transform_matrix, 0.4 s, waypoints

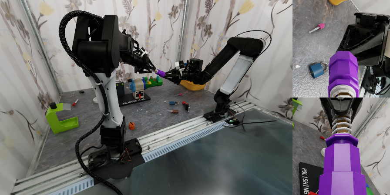R 265 -77 198, 37 93 2, 76 -31 57, 16. L 265 14 245, 1 -86 -51, -65 -39 65, 34. Camera -328 326 430, 80 -37 -48, -42 -91 0
right matrix: -0.532 0.761 0.372 0.265 0.199 -0.315 0.928 -0.077 0.823 0.567 0.016 0.198; gripper: 0.016
left matrix: 0.760 -0.650 0.007 0.265 -0.324 -0.388 -0.863 0.014 0.563 0.654 -0.505 0.245; gripper: 0.034

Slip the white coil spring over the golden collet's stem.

right matrix: -0.529 0.762 0.373 0.265 0.199 -0.315 0.928 -0.077 0.825 0.566 0.015 0.198; gripper: 0.000
left matrix: 0.744 -0.668 0.000 0.257 -0.360 -0.402 -0.842 0.052 0.563 0.626 -0.540 0.257; gripper: 0.033
